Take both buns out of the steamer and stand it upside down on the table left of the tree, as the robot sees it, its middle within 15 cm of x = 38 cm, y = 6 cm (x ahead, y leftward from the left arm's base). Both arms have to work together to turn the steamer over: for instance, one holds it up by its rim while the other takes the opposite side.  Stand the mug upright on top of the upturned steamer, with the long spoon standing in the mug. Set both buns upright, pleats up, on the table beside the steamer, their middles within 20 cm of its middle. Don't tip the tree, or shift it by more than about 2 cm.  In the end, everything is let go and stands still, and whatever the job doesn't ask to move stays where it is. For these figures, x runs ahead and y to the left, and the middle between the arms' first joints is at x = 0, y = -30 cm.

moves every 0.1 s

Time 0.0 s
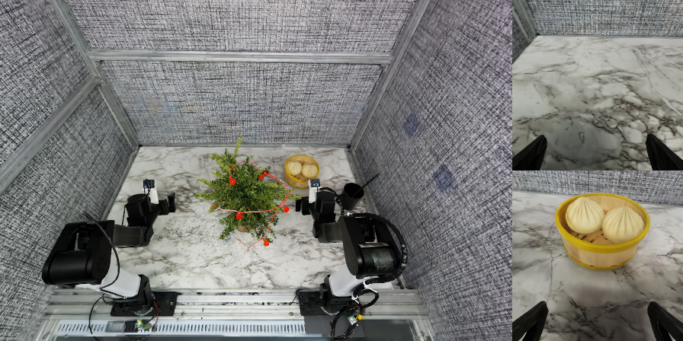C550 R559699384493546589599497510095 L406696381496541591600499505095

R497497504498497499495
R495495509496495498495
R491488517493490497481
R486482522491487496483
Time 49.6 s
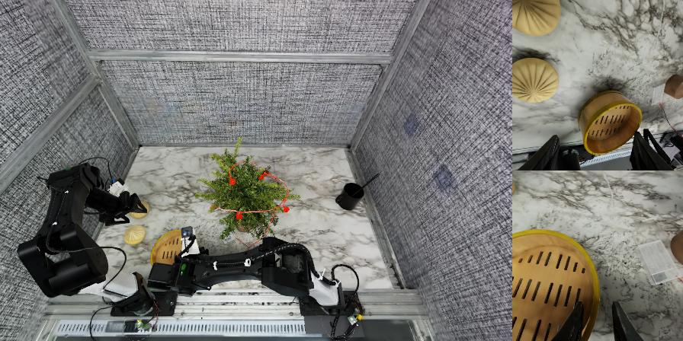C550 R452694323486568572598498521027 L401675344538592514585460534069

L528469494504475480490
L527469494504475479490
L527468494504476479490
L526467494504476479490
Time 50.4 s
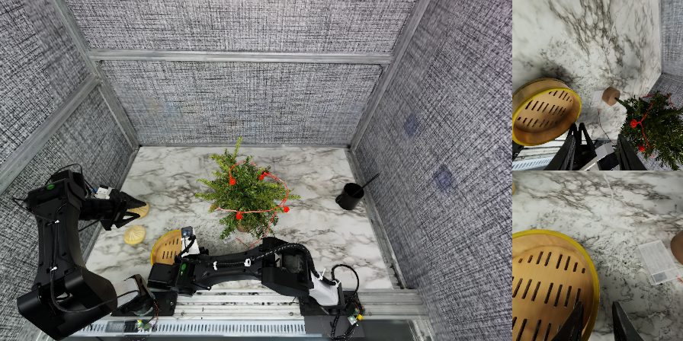C550 R452694323486568572598498521027 L413657340551574544545434560039

L519467492504479479490
L515474495503484483491
L513478496502487484494
L511481497502489485500
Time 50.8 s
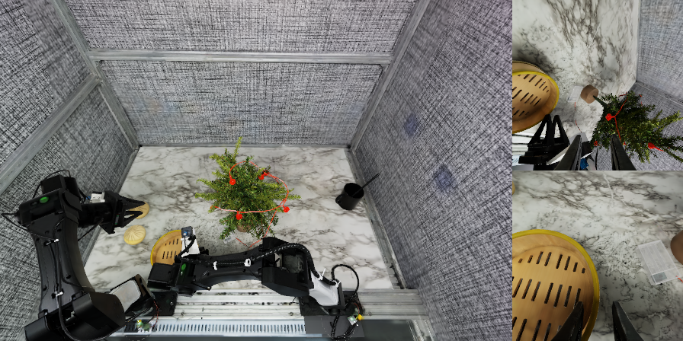C550 R452694323486568572598498521027 L416650338552566554525428564028

L509482496502489487500
L509482496503491489500
L507486498503494491500
L506487499503495492500
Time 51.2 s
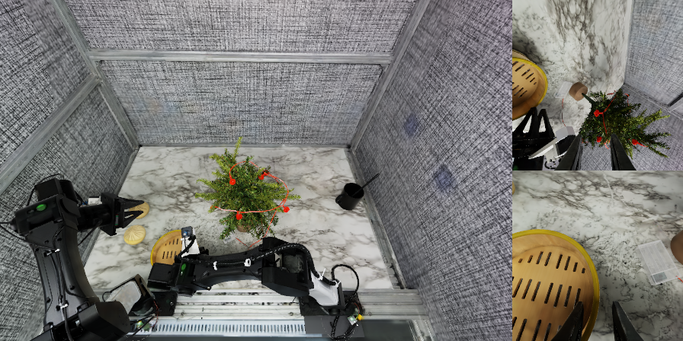C550 R452694323486568572598498521027 L418646336552562559514426566028

L505488499503495492500
L506486498504494493500
L506485497504494493500
L506487498504496494500
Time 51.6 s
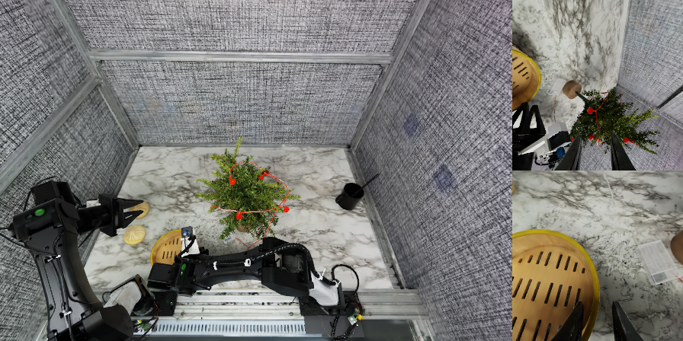C550 R452694323486568572598498521027 L419644335552559562506425566028

L504490500504497495500
L503492501503499496500
L502493501504500497500
L502494501504500498500
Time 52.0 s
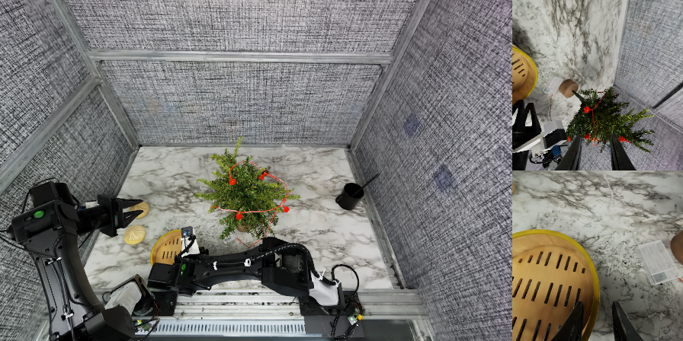C550 R452694323486568572598498521027 L419643335552557564503425566028

L503494501504500499500
L503495501503501499500
L502497501
L501499501
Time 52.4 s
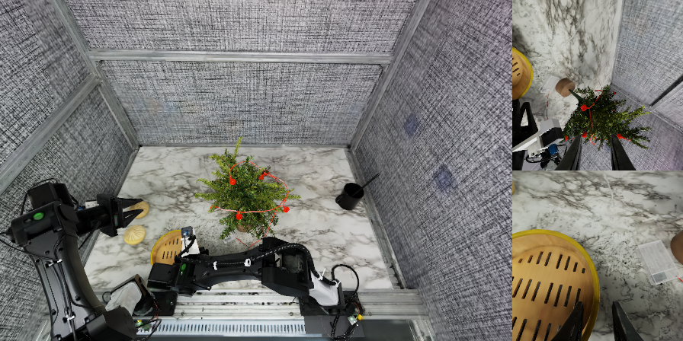C550 R452694323486568572598498521027 L420642335552555565502423564028

hold
hold
hold
R498502508
R495504514500499500500
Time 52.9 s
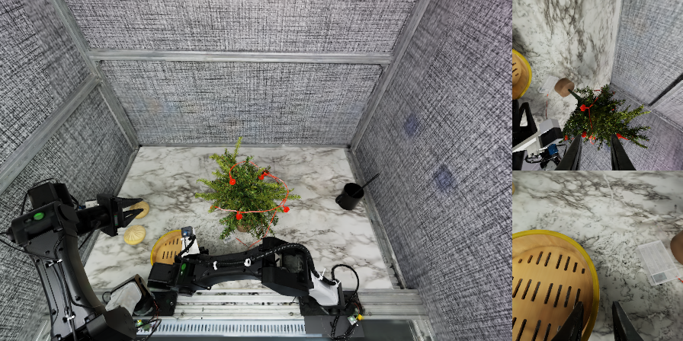C550 R452694324486567572598498521027 L420642335553555565502423563028

R495504514
R494507514
R493508510
R493509508
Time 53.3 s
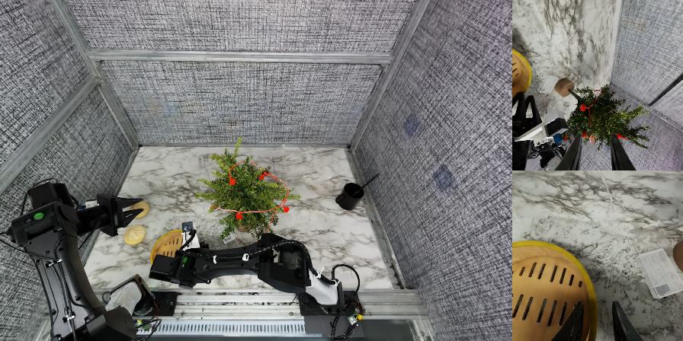C550 R451696329486567573598498521027 L420642335553555565502423563028

R495508506
R496508506
R496508506
R497508504
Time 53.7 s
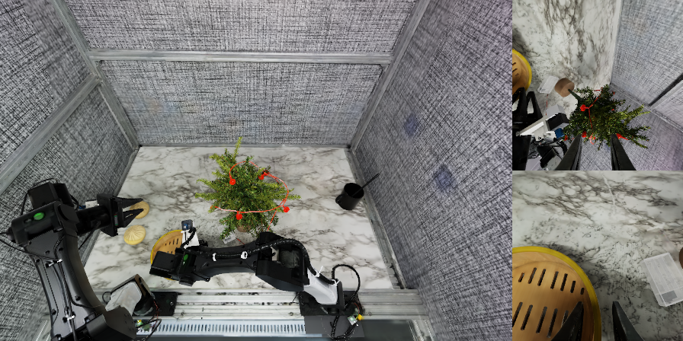C550 R450697331485567573598498521027 L420642335553555565502423563028

R498510504
R498510504
R499509504
R500508502
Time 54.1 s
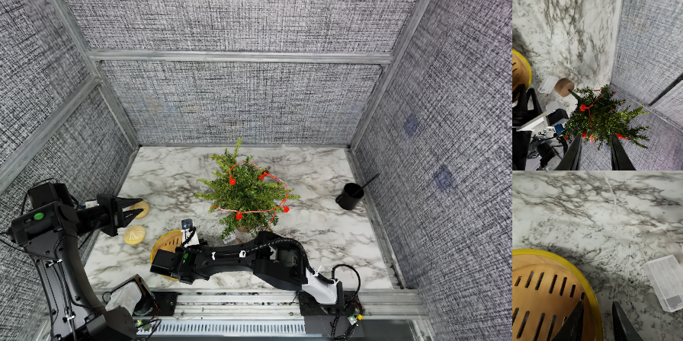C550 R449698332485567573598499521027 L420642335553555565502423563028

R500507501
R501507499
R501507499
R502507499499499499489
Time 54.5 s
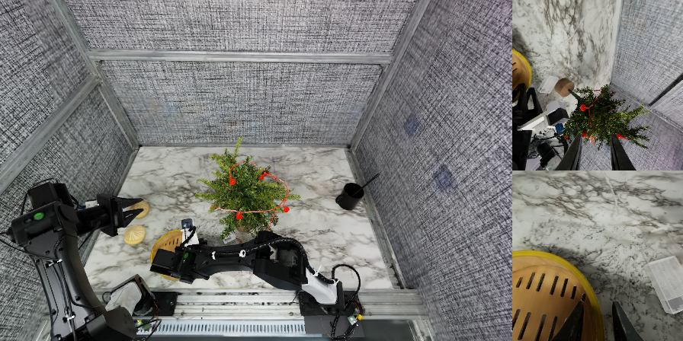C550 R449699332485567573598499521025 L420642335553555565502423563028

R502507499499499499489
R502505499499499499493
hold
hold
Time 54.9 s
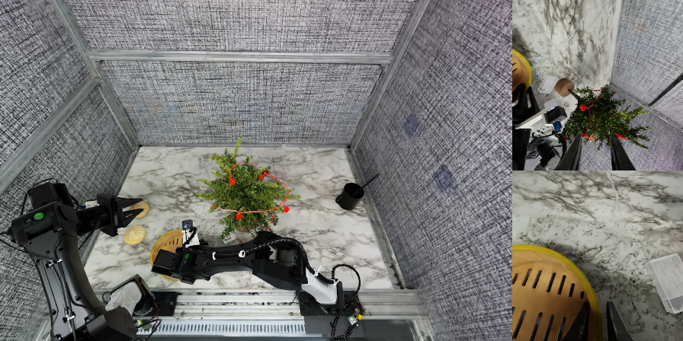C550 R449700332485568572597499522016 L420642335553555565502423563028

hold
R501500501500500500495
R501499501500500500495
hold
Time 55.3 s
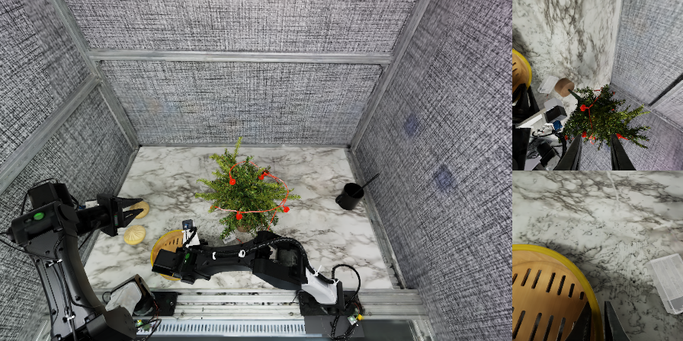C550 R449700332485568572597498522012 L420642335553555565502423563028

hold
hold
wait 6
R500499500500500500488
R500499500500500500488
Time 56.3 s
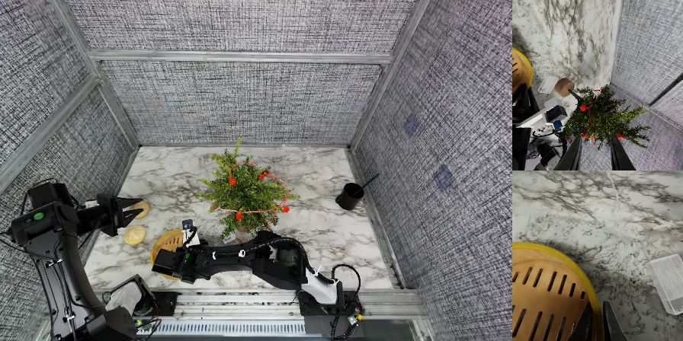C550 R449700332485568572597498522010 L420642335553555565502423563028

R500499499500500500491
R500499499500500500491
R500499499500500500491
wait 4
R500490500
R500482500
R500474501505501502491
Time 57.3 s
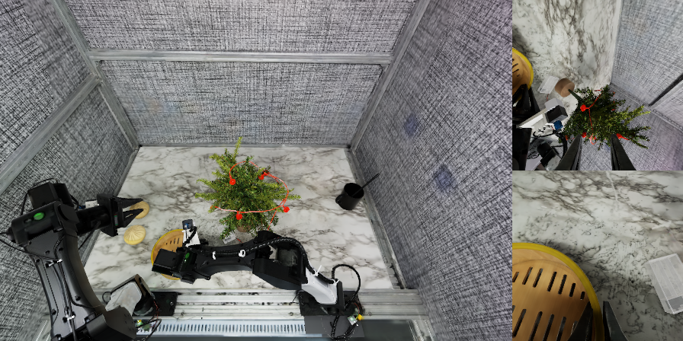C550 R450700332486568572597497522009 L420642335553555565502423563028

R500467503510502505491
R497463507516505511491
R495460511521508516491
R487462512523509522491
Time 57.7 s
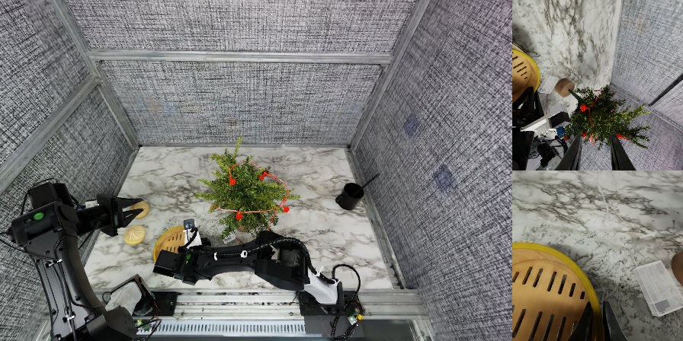C550 R452697334487561578598496519009 L420642335553555565502423563028

R482463512522510527491
R476464512518510533491
R472465511514510536491
R468468507509508539491
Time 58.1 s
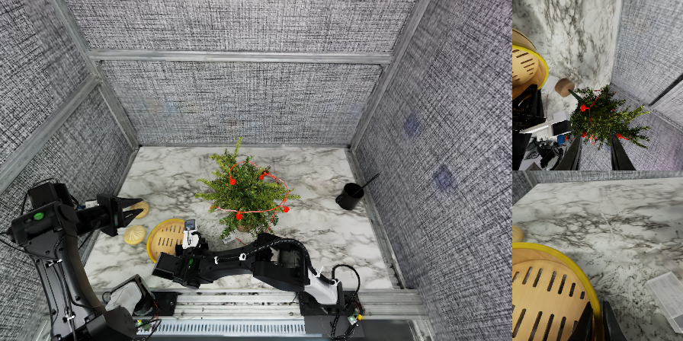C550 R447693337481547586598514514009 L420642335553555565502423563028

R467472504506506539491
R467478501503504538491
R468483499500503537491
R469489497498503538491
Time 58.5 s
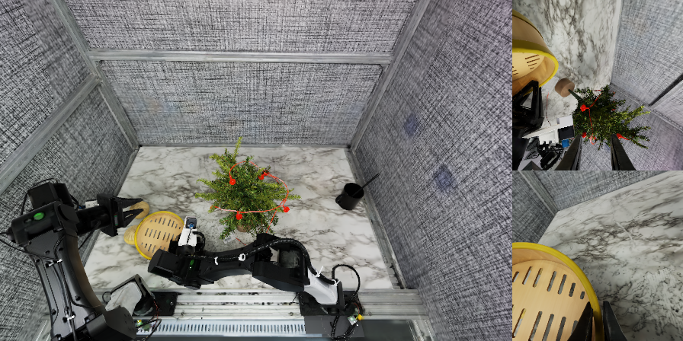C550 R440688338472538588590541511009 L420642335553555565502423563028

R471495495497502537491
R474502493495502537491
R476505492494503537491
R480507491493504538491
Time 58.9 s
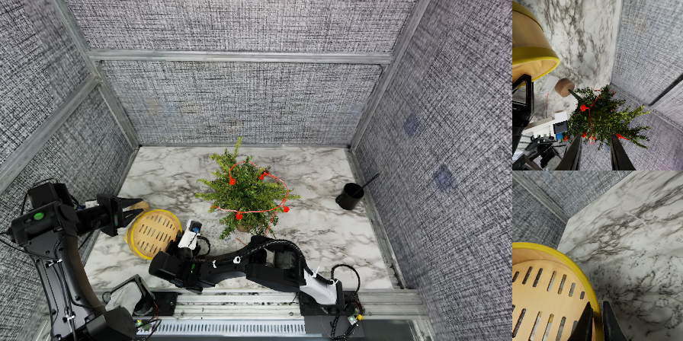C550 R435691337465534587577563506009 L420642335553555565502423563028

R483508491493505538491
R490509491492504538491
R494508491492504539491
R500504492492502539491
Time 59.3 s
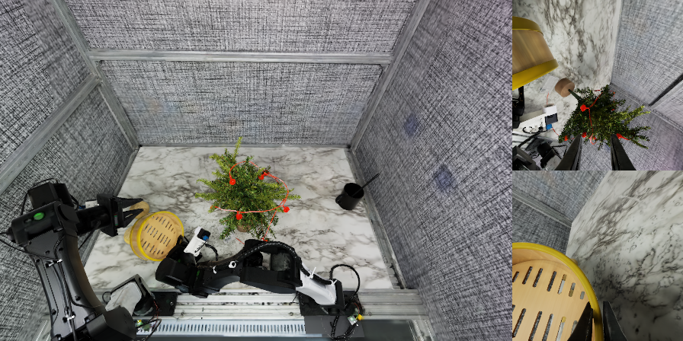C550 R436697335461530587559581498009 L420642335553555565502423563028

R503498493492501540491
R506490492493497540491 L507499499500503500500
R506480492493494541491 L514499497500507500500
R501468492493492542491 L520499495500511500500
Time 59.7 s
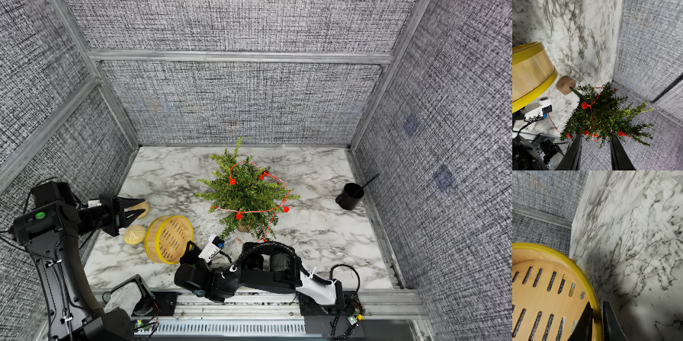C550 R443706333454528584540591492009 L422642335556555563505423563028

R495455493494490544491 L522499494500513499500
R488450494496492538491 L516499496500509499500
R487449495496490536491 L509498498500505500500
R487450495494489536491 L504497499
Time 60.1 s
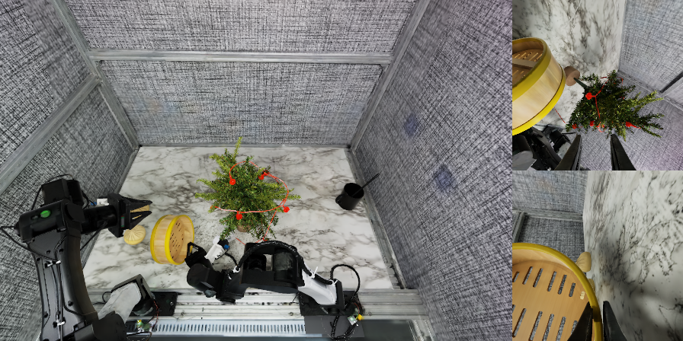C550 R443702330442521579518598488009 L427642333561555557511423563028

R488451495493486535491 L502497500
R487451495492486533491 L501497500
R486453494493487530491 L501497500
R487453494493487528491 L501497500
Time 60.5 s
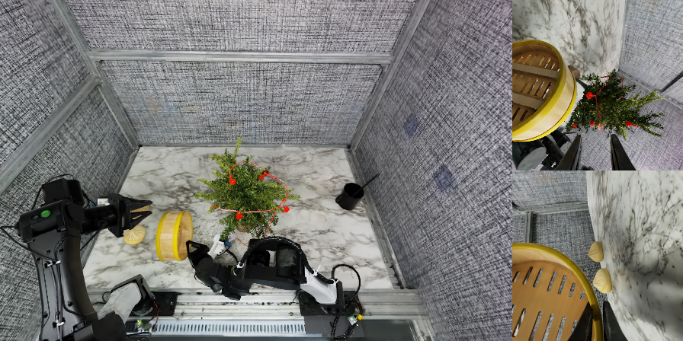C550 R442698330431516571502598480009 L427642333561555557511423563028

R488455494493487526491 L501497500
R490457496494488523491 L500497500
R490458498495489522491 L499497501
R491459497496489521491 L499498501
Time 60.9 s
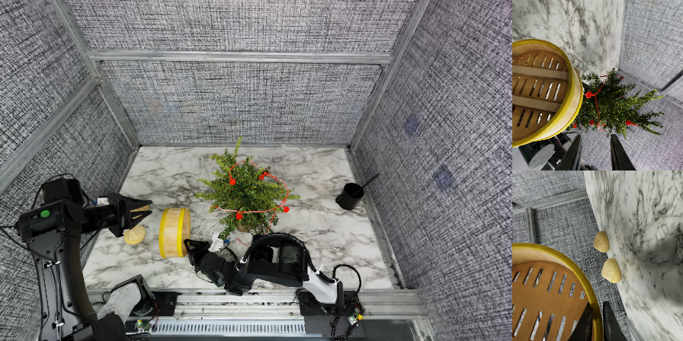C550 R440696330424514564494596471009 L427641333561555557512423562028

R492461496498491519491
R493463496499493516491
R493463495501495515491
R494463496502497514491
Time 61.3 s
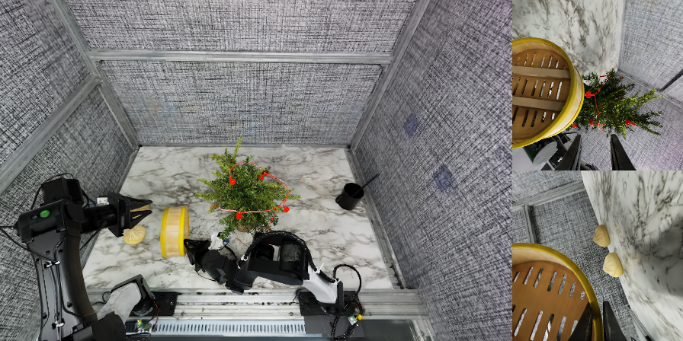C550 R439695330421514560492594468009 L427641333561555557512423562028

R495464497502498514491
R496464498502498514491
R496466498502498513491
R497473498502499510491
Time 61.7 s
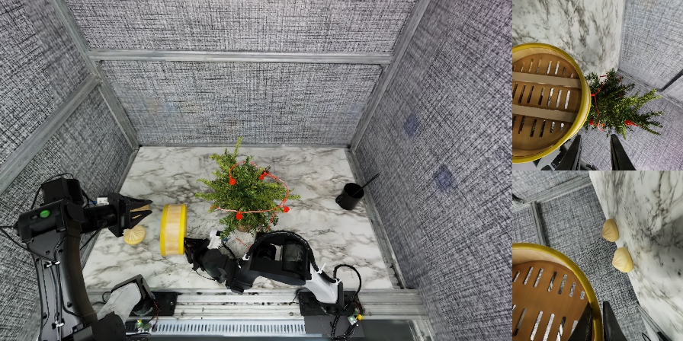C550 R439690330419508559486594468009 L427641333561555557512423562028

R498483499502499507491
R499492500501500504491
R499498500
hold
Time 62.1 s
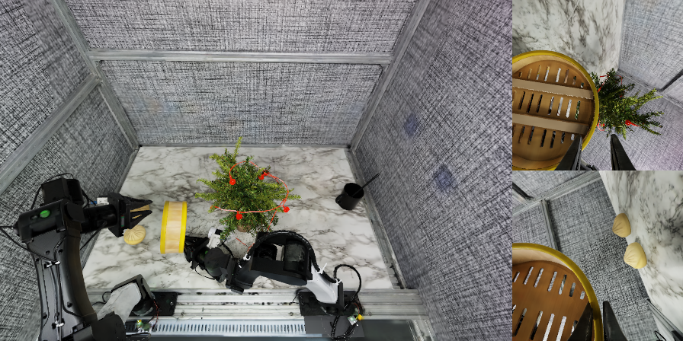C550 R438686330419502559480593469009 L427641333561555557512423562028

R500503500
R500504501
R500504501
R499504500
R499504500
R499504500
R500504501
R500504501
R499504500
R499503500
R499503500
R500504501
R500504500
R500504500
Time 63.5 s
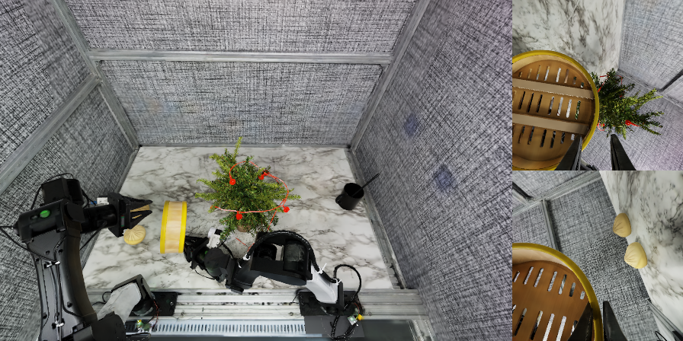C550 R438686330419502559480593469009 L427641333561555557512423562028

R500503500
hold
hold
hold
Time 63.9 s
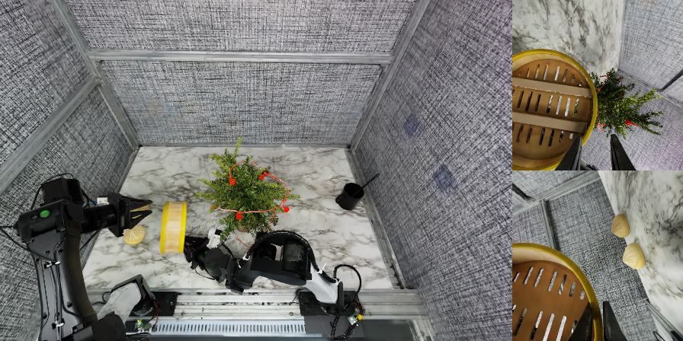C550 R438686330419503559481593469009 L427641333561555557512423562028

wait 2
L502507506500502499500
L504513512499504499500
L509518517499505499500
L510519520500503499500
L507515519
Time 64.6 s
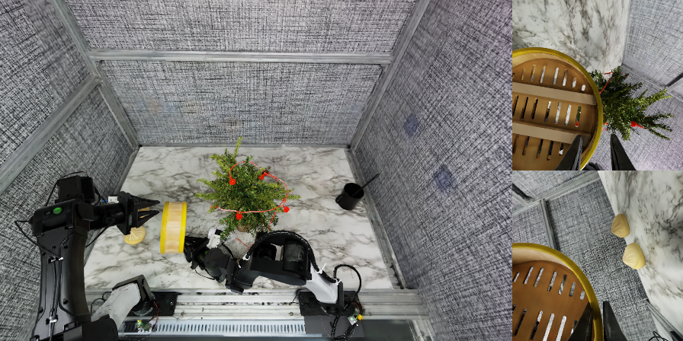C550 R438686330419503559481593469009 L431646336566555551514424564028

L504511518
L503508517502498501500
L504507514502498501500
L502506511502498502500
